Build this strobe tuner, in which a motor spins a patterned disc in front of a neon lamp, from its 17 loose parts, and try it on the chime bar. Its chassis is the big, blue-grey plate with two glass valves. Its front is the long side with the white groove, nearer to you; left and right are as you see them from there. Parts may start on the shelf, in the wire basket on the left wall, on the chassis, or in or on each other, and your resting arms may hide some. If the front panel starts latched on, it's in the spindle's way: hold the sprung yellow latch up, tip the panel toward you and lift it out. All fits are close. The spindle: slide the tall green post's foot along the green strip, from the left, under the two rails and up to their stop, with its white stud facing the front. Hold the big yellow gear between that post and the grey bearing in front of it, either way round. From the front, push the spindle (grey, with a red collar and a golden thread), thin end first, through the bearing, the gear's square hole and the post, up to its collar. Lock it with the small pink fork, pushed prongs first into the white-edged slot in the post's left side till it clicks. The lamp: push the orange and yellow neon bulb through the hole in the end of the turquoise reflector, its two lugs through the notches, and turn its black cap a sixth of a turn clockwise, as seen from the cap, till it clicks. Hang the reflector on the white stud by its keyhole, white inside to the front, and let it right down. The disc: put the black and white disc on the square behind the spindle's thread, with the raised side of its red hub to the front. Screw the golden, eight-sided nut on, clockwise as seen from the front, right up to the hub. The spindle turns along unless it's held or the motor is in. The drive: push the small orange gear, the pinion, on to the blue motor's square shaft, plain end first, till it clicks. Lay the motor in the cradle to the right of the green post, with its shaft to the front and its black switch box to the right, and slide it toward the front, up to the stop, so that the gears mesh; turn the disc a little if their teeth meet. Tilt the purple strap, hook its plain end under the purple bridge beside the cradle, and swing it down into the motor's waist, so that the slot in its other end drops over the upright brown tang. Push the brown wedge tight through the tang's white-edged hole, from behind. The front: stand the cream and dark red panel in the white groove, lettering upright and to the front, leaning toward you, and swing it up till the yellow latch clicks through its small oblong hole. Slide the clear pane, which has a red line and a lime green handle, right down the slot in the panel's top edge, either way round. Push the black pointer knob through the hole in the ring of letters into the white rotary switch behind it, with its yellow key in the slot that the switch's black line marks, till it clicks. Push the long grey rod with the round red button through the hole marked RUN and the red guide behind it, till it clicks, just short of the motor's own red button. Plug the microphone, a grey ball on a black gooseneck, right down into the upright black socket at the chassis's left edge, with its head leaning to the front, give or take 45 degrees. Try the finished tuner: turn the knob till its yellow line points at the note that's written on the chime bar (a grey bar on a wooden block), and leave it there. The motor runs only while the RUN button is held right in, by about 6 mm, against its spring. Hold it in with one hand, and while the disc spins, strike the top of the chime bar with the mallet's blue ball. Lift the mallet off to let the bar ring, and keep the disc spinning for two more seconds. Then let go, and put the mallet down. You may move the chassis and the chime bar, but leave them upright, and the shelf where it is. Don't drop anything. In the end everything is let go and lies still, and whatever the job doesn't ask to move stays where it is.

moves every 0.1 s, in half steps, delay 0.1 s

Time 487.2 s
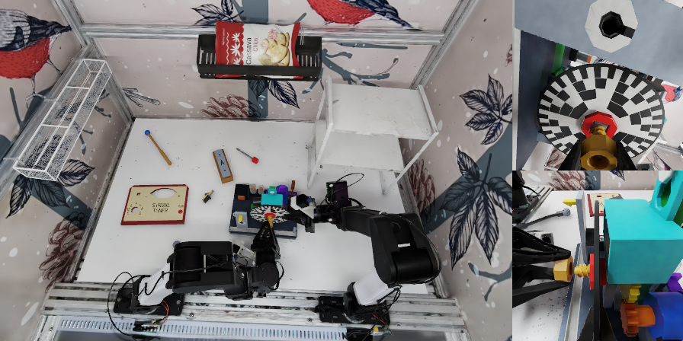C558 R523714340406533509509500600003 L510713335508503600466406506028

R500498504 L510498503
R500498504 L512498499
R500498504 L512498499
R500498504 L512498499
R500498504 L512498499
